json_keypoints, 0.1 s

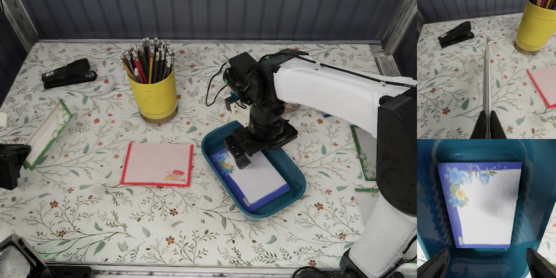R 257 -130 97, 1 0 -100, 53 -85 1, 88. L 234 359 143, 83 -23 -50, -26 -97 1, 4. Camera -129 -41 704, 57 3 -82, 2 -100 -2
{"right": {"points": [256.0, -130.4, 216.8, 228.9, -84.7, 96.4, 286.0, -176.3, 97.2]}, "left": {"points": [134.2, 386.0, 203.4, 231.1, 347.3, 142.9, 237.3, 370.2, 142.8]}}

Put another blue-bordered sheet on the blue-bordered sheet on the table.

{"right": {"points": [247.1, -123.2, 214.9, 218.2, -78.8, 94.2, 275.1, -171.7, 95.6]}, "left": {"points": [134.1, 385.9, 203.3, 231.4, 349.0, 142.7, 236.6, 368.3, 142.6]}}
